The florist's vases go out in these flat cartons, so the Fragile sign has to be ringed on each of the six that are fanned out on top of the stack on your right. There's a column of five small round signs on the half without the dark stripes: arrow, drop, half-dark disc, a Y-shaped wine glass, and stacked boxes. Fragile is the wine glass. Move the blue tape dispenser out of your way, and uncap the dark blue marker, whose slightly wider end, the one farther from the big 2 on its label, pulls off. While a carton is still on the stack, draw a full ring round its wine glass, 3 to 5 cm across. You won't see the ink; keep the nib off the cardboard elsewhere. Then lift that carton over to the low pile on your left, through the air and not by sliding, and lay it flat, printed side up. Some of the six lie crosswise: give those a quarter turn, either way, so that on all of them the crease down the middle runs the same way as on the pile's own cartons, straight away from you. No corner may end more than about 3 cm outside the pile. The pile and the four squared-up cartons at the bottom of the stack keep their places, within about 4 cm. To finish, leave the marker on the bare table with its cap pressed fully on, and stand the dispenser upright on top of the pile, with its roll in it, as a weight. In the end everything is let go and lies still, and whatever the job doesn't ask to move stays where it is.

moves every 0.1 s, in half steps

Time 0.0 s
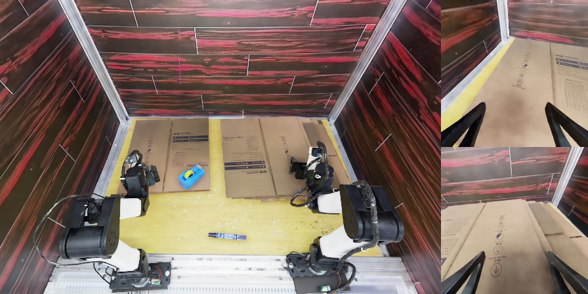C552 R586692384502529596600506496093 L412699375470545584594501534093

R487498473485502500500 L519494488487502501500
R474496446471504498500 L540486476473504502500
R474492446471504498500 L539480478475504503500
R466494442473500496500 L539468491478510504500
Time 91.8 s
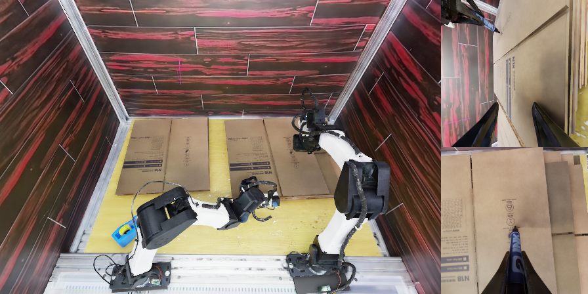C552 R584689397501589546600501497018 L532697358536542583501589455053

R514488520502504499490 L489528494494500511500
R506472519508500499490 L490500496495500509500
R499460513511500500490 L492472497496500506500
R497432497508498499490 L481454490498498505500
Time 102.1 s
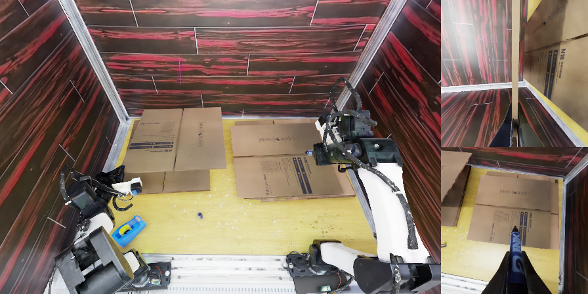C552 R577647358492582556599500515018 L404673363518519597501598481005

L460484501506510500495
L468484500506510500495
L470490499504510499495
L471494498503508497495
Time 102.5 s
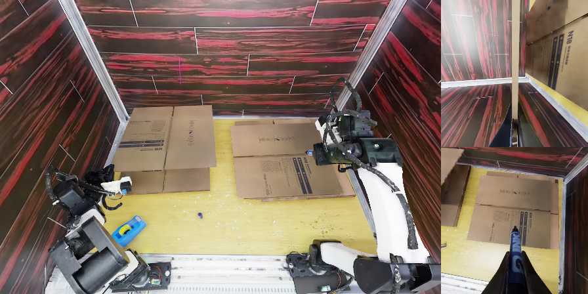C552 R577647358492582556599500515018 L396671363516518597499598482005

L480496497502508495495
L487498499502510495495
L493498499500510496495
L496498500500510494495
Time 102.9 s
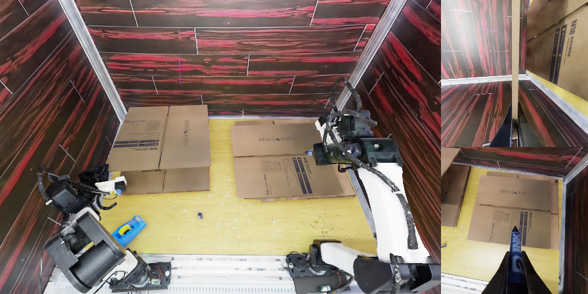C552 R577647358492582556599500515018 L391671363515518597498598482005

L497498497501508493495
L495502498501508493495
L495502498501508493495
L497498499501508493495
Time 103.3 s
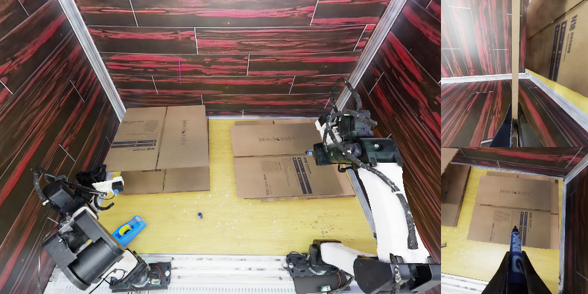C552 R577647358492582556599500515018 L389671363514518597499598482005

L502496499502508495495
L508498499501510493495
L510500498501510493495
L510500498501510493495
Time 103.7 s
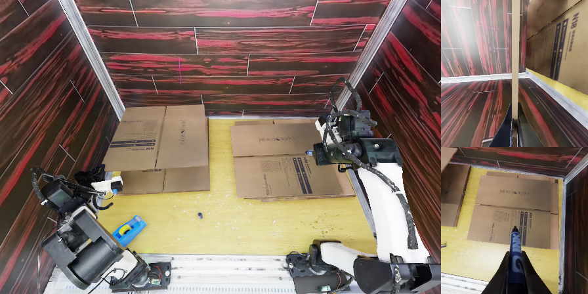C552 R577647358492582556599500515018 L388671363515518597498598482005

L508500499501510493495
L508500499501508493495
L506498500500506496495
L504498500
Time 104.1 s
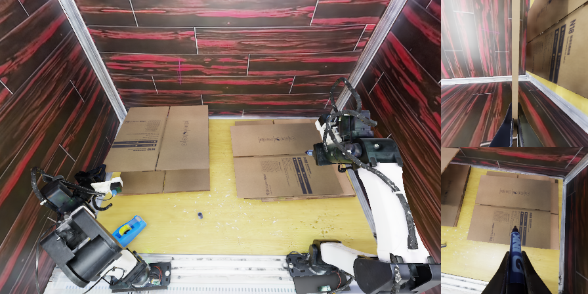C552 R577647358492582556599500515018 L389671363519517597500598483005

hold
hold
hold
hold
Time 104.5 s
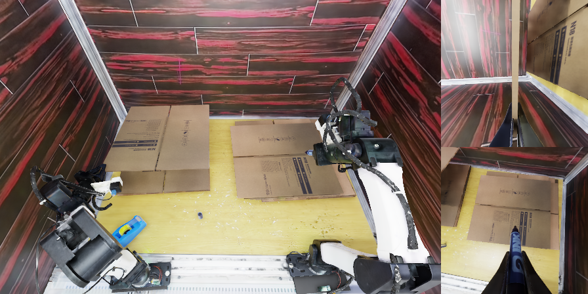C552 R577647358492582556599500515018 L389671363519517597500599483005

hold
L495520504507498506495
L491536506515498516495
L495564504514498514495
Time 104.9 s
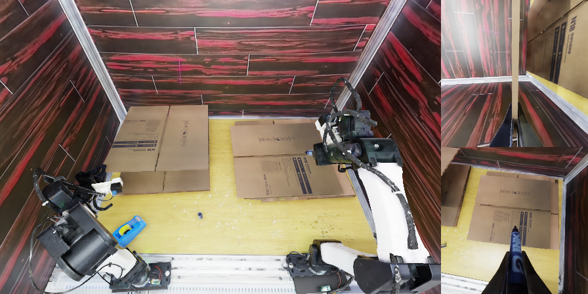C552 R577647358492582556599500515018 L388675364519515597499599485005

L500576500512500513495
L501546497512500513495
L503542497509500512495
L505548496507498508495
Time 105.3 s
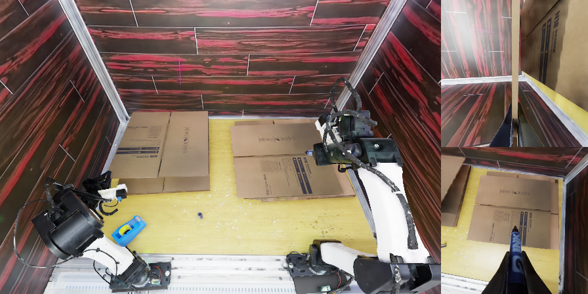C552 R577647358492582556599500515018 L388686364519514597498599486005

L506548493
L509558490493498499507
L508554488488496496500
L507558484475492497514
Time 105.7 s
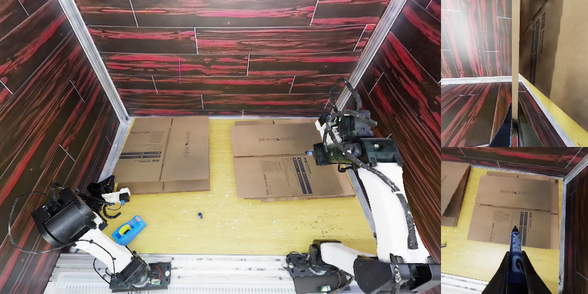C552 R577647358492582556599500515018 L388694364519516597501599483007

L508572477463488493505
L505568474458484497508
L503554475457484504500
L499548477457484506515
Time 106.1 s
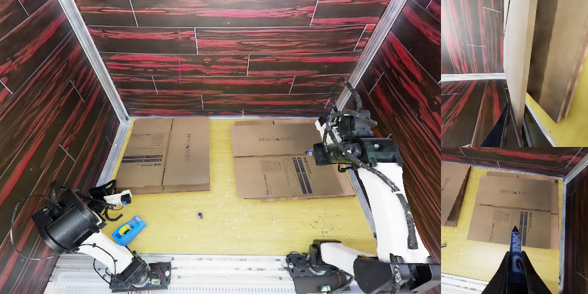C552 R577647358492582556599500515018 L388701361514531594507594467020

L498548479457484504511
L501548482460486501517
L504548483463488500512
L508534467474490493506
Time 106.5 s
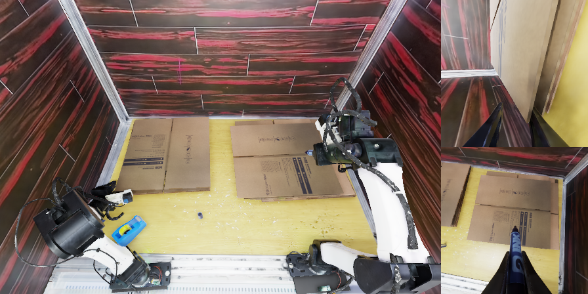C552 R577647358492582556599500515018 L388706360510546588512587453039

L511518452485492489500
L513508437486492482500
L522512425484490476500
L523486445489494483515
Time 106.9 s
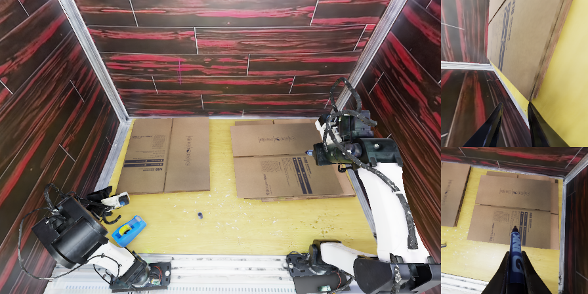C552 R577647358492582556599500515018 L386705353507549587521584450043

L525464466493500492515
L519442484498502501508
L513454488
L536466494491500493505
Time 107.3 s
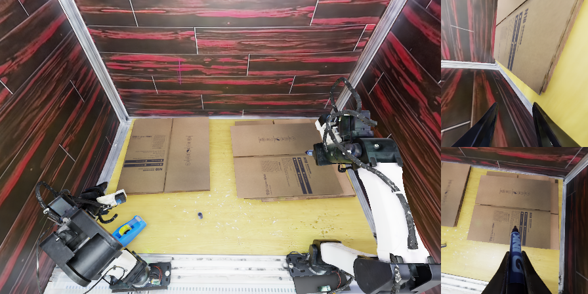C552 R577647358492582556599500515018 L387694351506548588521585452055

L568480497482500481505
L569488496481498480500
L575500500476496477500
L575516498473492474500
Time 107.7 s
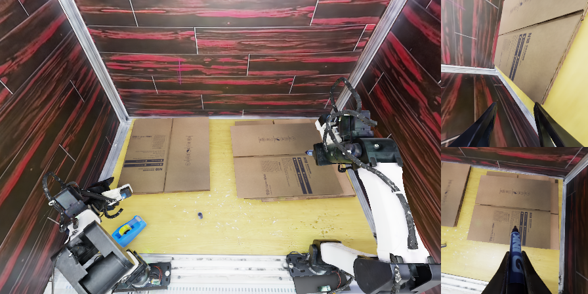C552 R577647358492582556599500515018 L397689353513550585528581448058

L589522501469490471500
L562520494475490480500
L560522493475488480500
L564528494472486479500
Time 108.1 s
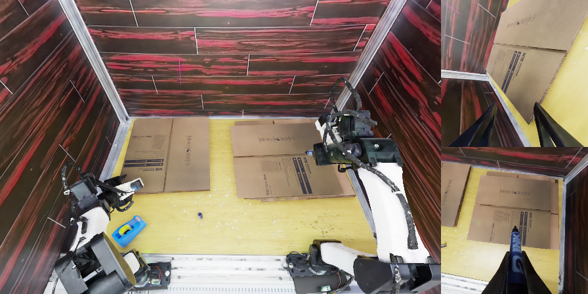C552 R577647358492582556599500515018 L409689355519556581538571441058

L581526498471488477500
L561522495476490484500
L553522494476486484500
L557520497474486483500
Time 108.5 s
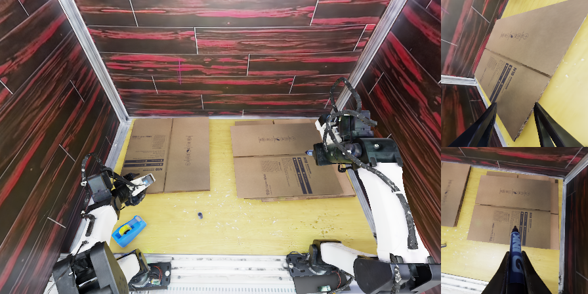C552 R577647358492582556599500515018 L422690357526561575547560435058

L574514501475488480500
L552508501480488487500
L549506504481486486500
L554508506480486487500
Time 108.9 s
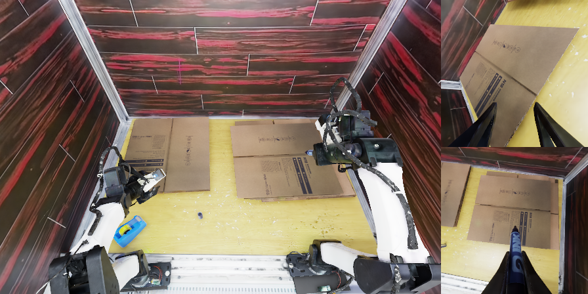C552 R577647358492582556599500515018 L434690358532565569555547431058

L573508510478488483500
L552512505482490488500
L547512505482486488500
L553510509481488486500
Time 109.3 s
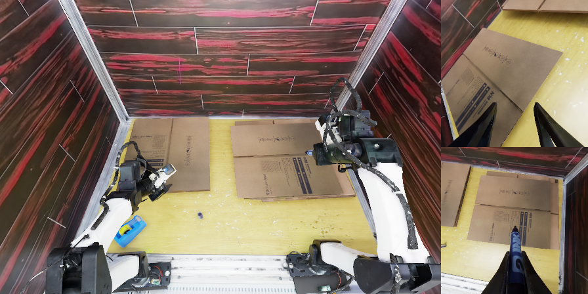C552 R577647358492582556599500515018 L445691359538567564561534428058

L571506515480490482500
L553504513485490489500
L551502514487488488496
L558502516486488486500
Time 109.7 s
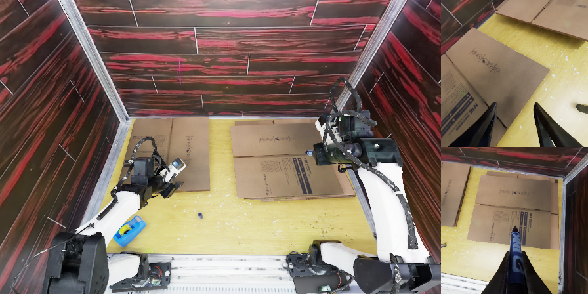C552 R577647358492582556599500515018 L457691360544569557565519427056

L575500520484490483500
L554500517491492488500
L552498518493490488500
L559498519492490486500
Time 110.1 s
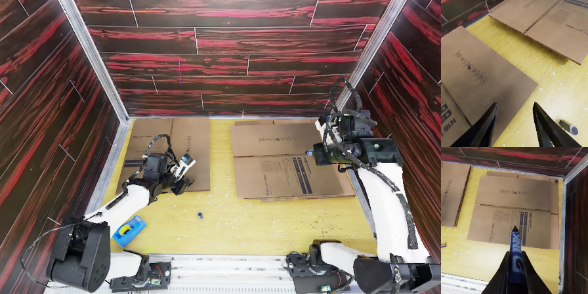C552 R577647358492582556599500515018 L468691362551569552568504427055

L578498523489492483500
L558496522493492488500
L556494523492490486500
L565494522491490484500
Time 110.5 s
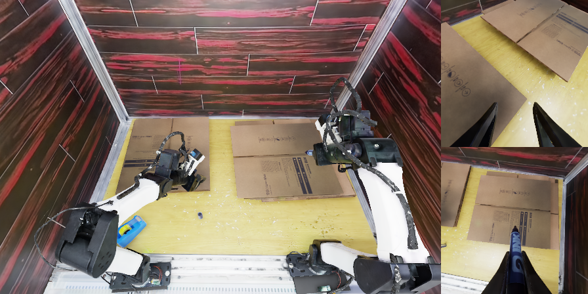C552 R577647358492582556599500515018 L479691364556568547570491429055

L582496523490492480500
L563498518494494485500
L561496519493494483500
L568492520493494481500
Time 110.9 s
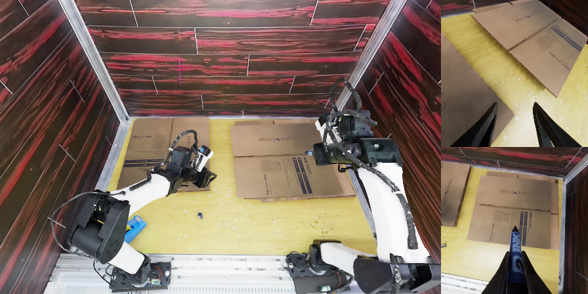C552 R577647358492582556599500515018 L490691367561566544571478433055

L588490521491496478500
L570494513495498483500
L568492514494496481500
L573492516492496480500
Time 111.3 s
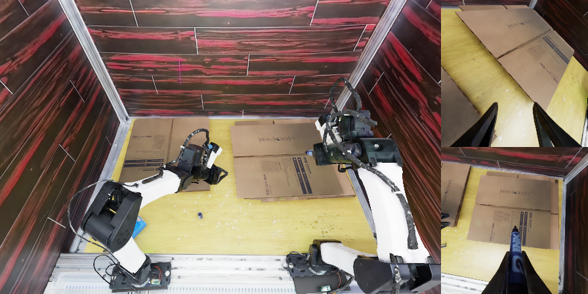C552 R577647358492582556599500515018 L501691368568562540569465437055

L590492520490496476500
L571494515495498483500
L570494513494496481495
L573490516494494479495
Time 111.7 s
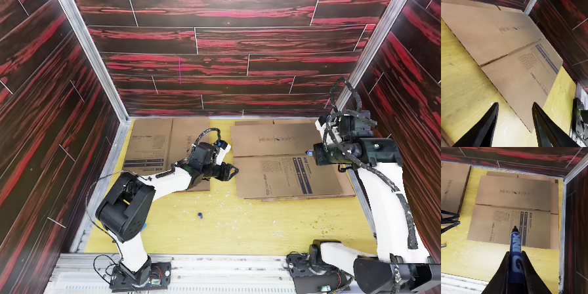C552 R577647358492582556599500515018 L513691371574557537566452442052

L590490520490496476500
L572494512494498481500
L570494513494496481500
L575492515492494480500
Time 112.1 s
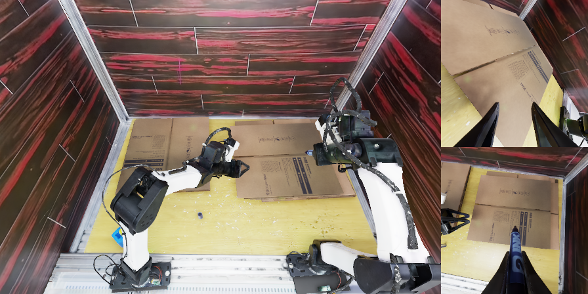C552 R577647358492582556599500515018 L524690373579551534561441448051

L592492519490494476500
L572494512494496481500
R493512526503502501490 L541498505479486480500
R487522553 L514498503461476479500
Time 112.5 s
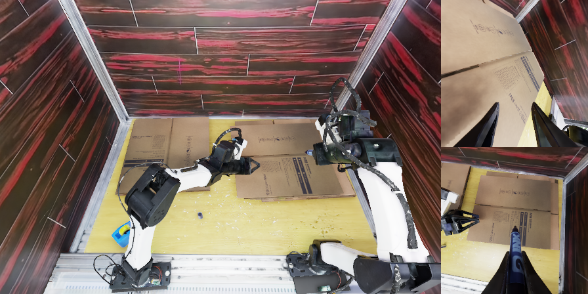C552 R577648359492582556599500515018 L534690374583546532556429458051

R482532578506504500490 L507496506449468475500
R483524571509504501490 L507498506457472478500
R482526569509504501490 L505500507450468477500
R480526568507502501490 L504500505442464474500
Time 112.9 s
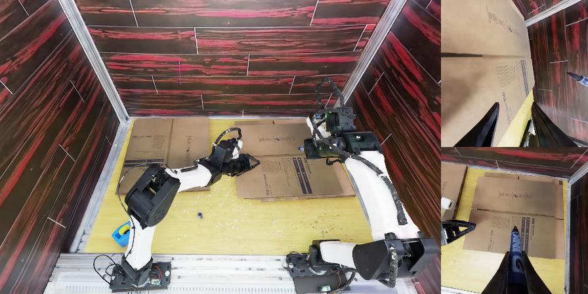C552 R574654369492583556599500514018 L534689374584545532550414488051

R474538575503500501490 L504502505433462473500
R473548578 L504516505453472480500
R470550576500500500490 L504530505474482489500
R471546574500500500490 L504540505492490497500
